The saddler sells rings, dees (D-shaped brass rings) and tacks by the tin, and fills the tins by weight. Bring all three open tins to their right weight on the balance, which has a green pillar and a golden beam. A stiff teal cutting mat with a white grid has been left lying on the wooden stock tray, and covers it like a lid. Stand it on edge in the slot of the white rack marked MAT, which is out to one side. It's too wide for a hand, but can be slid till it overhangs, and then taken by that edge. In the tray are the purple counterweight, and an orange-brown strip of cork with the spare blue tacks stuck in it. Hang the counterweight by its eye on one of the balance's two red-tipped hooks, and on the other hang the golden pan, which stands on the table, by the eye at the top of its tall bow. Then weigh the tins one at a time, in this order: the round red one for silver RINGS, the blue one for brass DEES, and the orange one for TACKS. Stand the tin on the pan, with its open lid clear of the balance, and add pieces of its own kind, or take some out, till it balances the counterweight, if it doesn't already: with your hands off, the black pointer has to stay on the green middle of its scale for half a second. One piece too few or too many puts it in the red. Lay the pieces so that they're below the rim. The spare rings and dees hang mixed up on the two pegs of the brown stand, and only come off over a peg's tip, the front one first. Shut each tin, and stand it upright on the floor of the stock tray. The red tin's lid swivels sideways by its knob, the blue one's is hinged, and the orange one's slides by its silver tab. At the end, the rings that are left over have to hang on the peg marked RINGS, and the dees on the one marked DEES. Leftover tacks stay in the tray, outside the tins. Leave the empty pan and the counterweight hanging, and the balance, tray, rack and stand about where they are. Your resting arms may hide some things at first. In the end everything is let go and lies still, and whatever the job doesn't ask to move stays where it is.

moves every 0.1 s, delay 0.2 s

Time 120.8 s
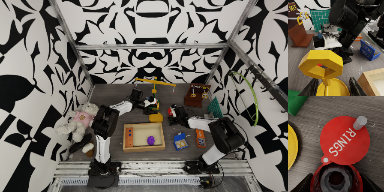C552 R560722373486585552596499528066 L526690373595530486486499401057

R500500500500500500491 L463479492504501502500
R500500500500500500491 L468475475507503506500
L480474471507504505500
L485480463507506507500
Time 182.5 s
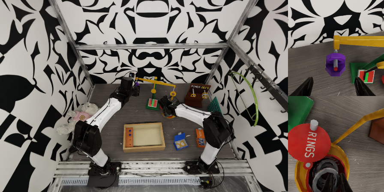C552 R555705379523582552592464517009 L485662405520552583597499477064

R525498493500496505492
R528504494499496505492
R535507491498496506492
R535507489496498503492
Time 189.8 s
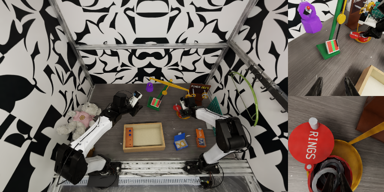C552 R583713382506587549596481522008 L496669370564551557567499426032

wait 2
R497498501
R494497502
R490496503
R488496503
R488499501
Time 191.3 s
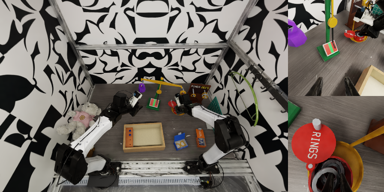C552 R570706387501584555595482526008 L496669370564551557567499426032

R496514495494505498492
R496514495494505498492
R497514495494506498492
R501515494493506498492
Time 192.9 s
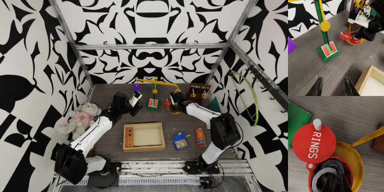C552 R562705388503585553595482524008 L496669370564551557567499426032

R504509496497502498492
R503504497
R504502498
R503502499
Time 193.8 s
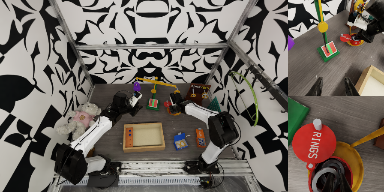C552 R562708388505586551595481523008 L496669370564551557567499426032

R502502498
R502502498
R502502498
R501502498
R501501499
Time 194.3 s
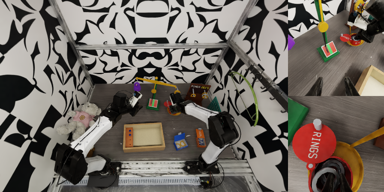C552 R563708387505586550595481523008 L496669370564551557567499426032

hold
hold
hold
hold
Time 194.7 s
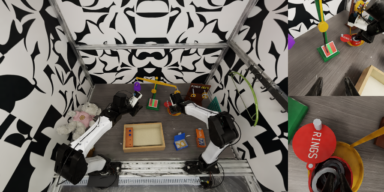C552 R563708387505586550596481523008 L496669370564551557567499426032

R498500503
R495500506
R492500508
R489499511
R487498512
R487498512
R488497514504497497493
R489495515508496493493
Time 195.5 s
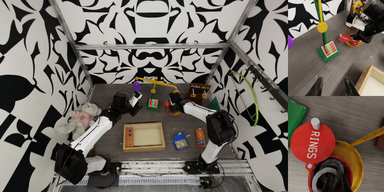C552 R562709389507587549596481521008 L496669370564551557567499426032

R489493517511494489493
R488491519514493487493
R487490521516491486493
R487490521516490484493
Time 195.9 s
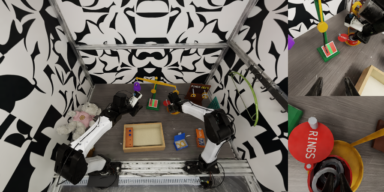C552 R562709392514583553594472518008 L496669370564551557567499426032

R485490521516489483493
R484489522517489483493
R484484518516488485493
R484479515515486487493
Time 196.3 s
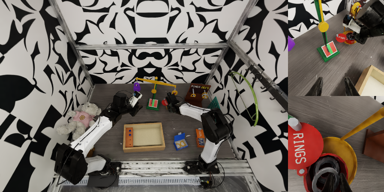C552 R563709395524574563589457516008 L496669370564551557567499426032

R483474514515485489493
R482469513515484491493
R480461512515485493493
R479452512515485494493
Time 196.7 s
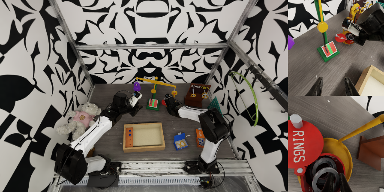C552 R564710396527567570582447519008 L496669370564551557567499426032

R478446513516486496493
R478447511515485496493
R479459509512487497493
R479469507510489497493
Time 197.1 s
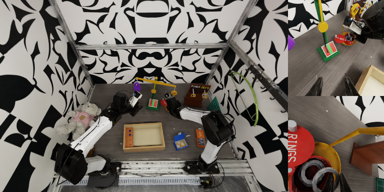C552 R564702398525560576579442520008 L496669370564551557567499426032

R479476507508491498493
R480478506507491499493
R480477506507492499493
R479478506507492499493
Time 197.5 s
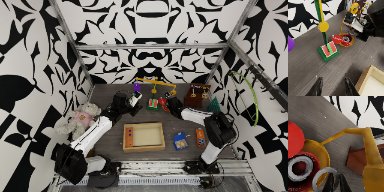C552 R564700398524558578577440521008 L496669370564551557567499426032

R482479506507493500493
R488481506506495500493
R494486506504497501493
R496492504
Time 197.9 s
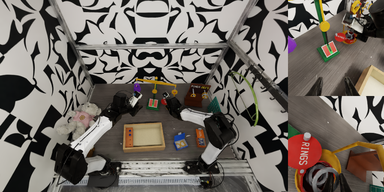C552 R559696399520554582575438523008 L496669370564551557567499426032

R497497503
R498499502
hold
hold
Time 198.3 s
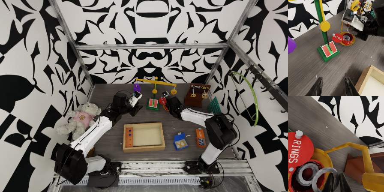C552 R559694399519552583575437522008 L496669370564551557567499426032

hold
hold
hold
hold
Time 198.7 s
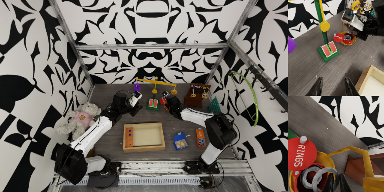C552 R558694400518552583575438523008 L496669370564551557567499426032

hold
hold
hold
hold
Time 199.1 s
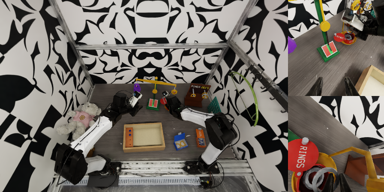C552 R558694400518552583575438523008 L496669370564551557567499426032

hold
hold
hold
hold
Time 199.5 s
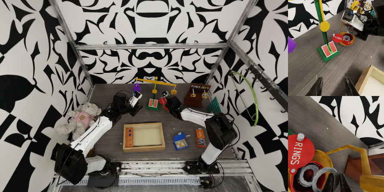C552 R558694400518552583575438523008 L496669370564551557567499426032

hold
hold
hold
hold
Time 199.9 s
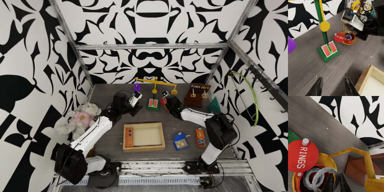C552 R558694400518552583575438523008 L496669370564551557567499426032

hold
hold
hold
hold
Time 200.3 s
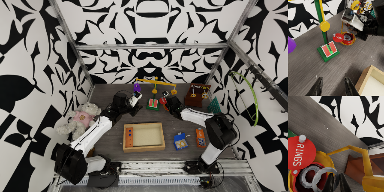C552 R558694400518552583575438523008 L496669370564551557567499426032

hold
hold
hold
hold
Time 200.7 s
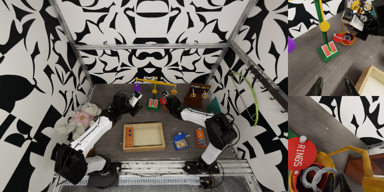C552 R558694400518552583575438523008 L496669370564551557567499426032

hold
hold
hold
hold
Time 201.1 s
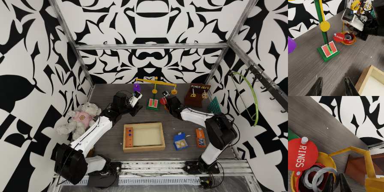C552 R558694400518553583575438523008 L496669370564551557567499426032

hold
hold
hold
hold
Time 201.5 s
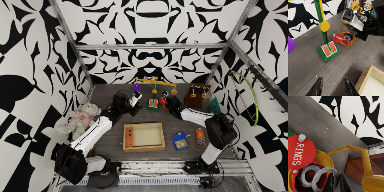C552 R558694400518553583575438523008 L496669370564551557567499426032

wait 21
R498498493
R495496486
R493495475
R492493466
R495492460
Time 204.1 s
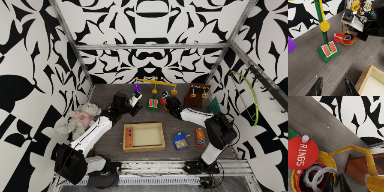C552 R557694398518553583575438524008 L496669370564551557567499426032

R498492460
R500495460501503500493
R501498460501503499493
R516505468498503502493
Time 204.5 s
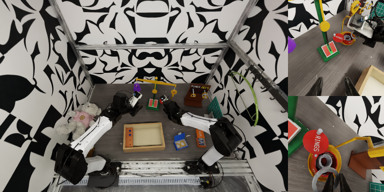C552 R552692385516553584575439525008 L496669370564551557567499426032

R531511476495503505493
R542515485494504507493
R545518490493503508493
R537518492493501508493
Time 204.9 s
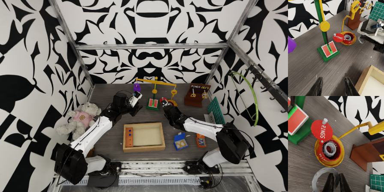C552 R559694379517556581577441524008 L496669370564551557567499426032

R533518493493499508493
R531517494494498509493
R530517495494497509493
R530518495494497509493
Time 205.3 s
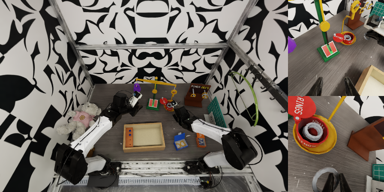C552 R573701377518564575583449524008 L496669370564551557567499426032

R529517496495496509493
R528517496495496509493
R527519496495496509493
R523519497496495509493
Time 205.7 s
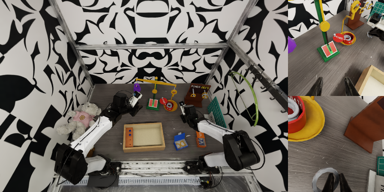C552 R587708376515571569588458524008 L496669370564551557567499426032

R520522496495495509493
R511520495496494507493
R501521496497494505493
R494520496499494503493
